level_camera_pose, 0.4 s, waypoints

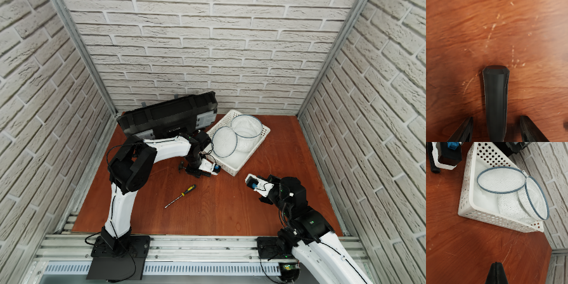R 205 655 335, -31 46 83, 45 -70 56, 0. L -44 799 441, 16 99 5, -29 9 -95, 49. Camera 816, 2 79 62, 100 -3 0
R551664334469546583545430556000 L489700360516599505471509405049

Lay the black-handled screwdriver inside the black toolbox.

R551664334469546583545431556000 L489700360515599504471508405000
